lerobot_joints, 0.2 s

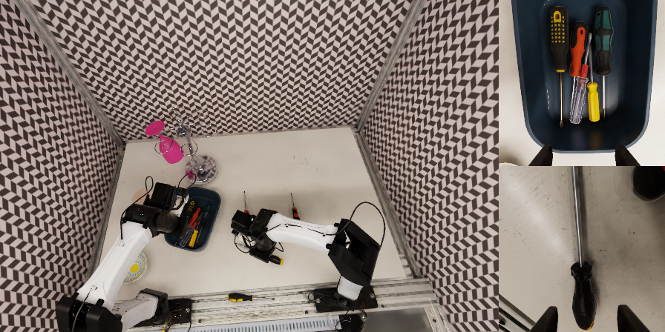R joints 57 100 68 -60 0 -2, 163 -53 61, -2 -3 -100, 86 -50 0, 44. L joints -17 70 59 -61 1 3, 244 229 145, 26 -10 -96, -33 -94 1, 49. Camera -93 -8 993, 55 -1 -84, -7 -100 -3
{"right_j1.pos": 57.4, "right_j2.pos": 100.1, "right_j3.pos": 68.5, "right_j4.pos": -59.9, "right_j5.pos": 0.1, "right_j6.pos": -2.5, "right_grip.pos": 49, "left_j1.pos": -16.7, "left_j2.pos": 70.5, "left_j3.pos": 58.7, "left_j4.pos": -61.4, "left_j5.pos": 1.2, "left_j6.pos": 2.6, "left_grip.pos": 54}

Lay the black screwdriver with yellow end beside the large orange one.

{"right_j1.pos": 57.9, "right_j2.pos": 97.3, "right_j3.pos": 66.9, "right_j4.pos": -59.6, "right_j5.pos": 0.4, "right_j6.pos": -4.7, "right_grip.pos": 49, "left_j1.pos": -16.7, "left_j2.pos": 70.5, "left_j3.pos": 58.7, "left_j4.pos": -61.4, "left_j5.pos": 1.2, "left_j6.pos": 2.6, "left_grip.pos": 55}
